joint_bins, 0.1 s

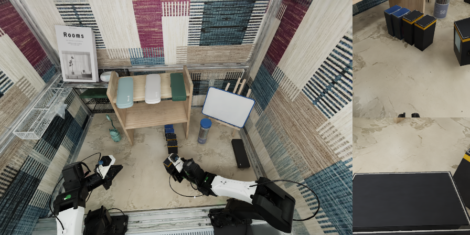R joints 53 73 26 19 4 1, 236 -26 112, 59 64 -49, 74 -68 0, 61. L joints 18 34 37 -48 55 42, 200 221 214, 62 -66 -43, -73 -68 -2, 6. Camera -83 -31 900, 64 -4 -77, -6 -100 0

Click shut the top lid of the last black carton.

139 139 131 133 158 143 162 128 128 128 128 128 128 16
